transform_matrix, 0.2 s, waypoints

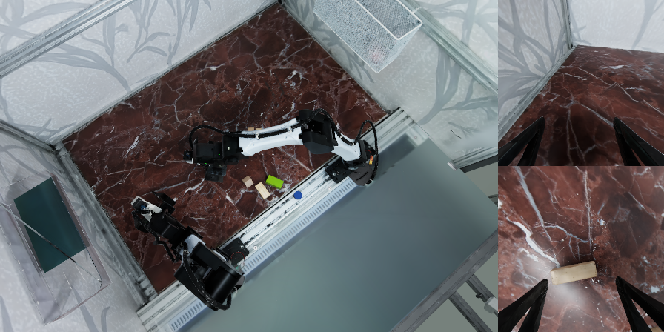R 302 128 45, 29 26 -92, 75 -66 5, 91. L 312 395 70, 88 26 -39, 28 -96 0, 92. Camera -10 188 1064, 21 -16 -96, -60 -80 0
right matrix: 0.600 0.746 0.289 0.302 0.702 -0.664 0.257 0.128 0.383 0.049 -0.922 0.045; gripper: 0.091
left matrix: 0.379 0.285 0.880 0.312 0.109 -0.959 0.263 0.395 0.919 -0.004 -0.394 0.070; gripper: 0.092

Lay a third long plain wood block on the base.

right matrix: 0.504 0.829 0.243 0.300 0.752 -0.560 0.348 0.147 0.424 0.007 -0.906 0.045; gripper: 0.092
left matrix: 0.377 0.285 0.881 0.312 0.109 -0.959 0.263 0.395 0.920 -0.004 -0.393 0.070
